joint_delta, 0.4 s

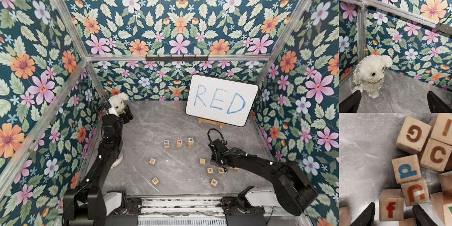R joints 30 78 33 -32 14 47, 225 -226 32, 31 -11 -94, -32 -95 0, 51. L joints 1 67 43 17 -7 -18, 406 330 300, 98 14 -13, 17 -94 28, 93. Camera -122 63 907, 64 0 -77, -1 -100 0

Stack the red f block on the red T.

R503500499499491492487
